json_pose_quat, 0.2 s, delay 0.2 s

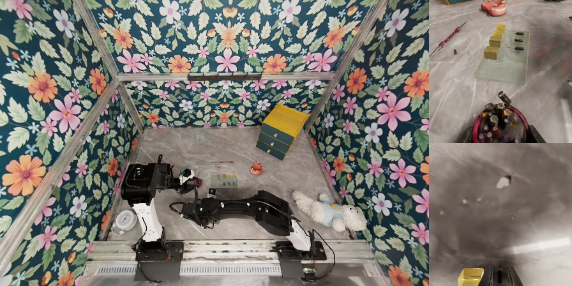R 156 87 15, 34 -7 -94, -17 -98 1, 13. L 317 168 28, 19 -92 -35, -98 -21 1, 45. Camera -113 62 906, 63 0 -78, 0 -100 -1
{"right": {"position": [0.156, 0.087, 0.015], "rotation": [0.021, 0.981, -0.085, 0.173], "gripper": 0.013}, "left": {"position": [0.317, 0.168, 0.028], "rotation": [0.361, 0.640, -0.516, 0.440], "gripper": 0.045}}

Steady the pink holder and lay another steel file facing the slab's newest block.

{"right": {"position": [0.158, 0.087, 0.048], "rotation": [0.019, 0.981, -0.090, 0.169], "gripper": 0.012}, "left": {"position": [0.317, 0.168, 0.027], "gripper": 0.039}}
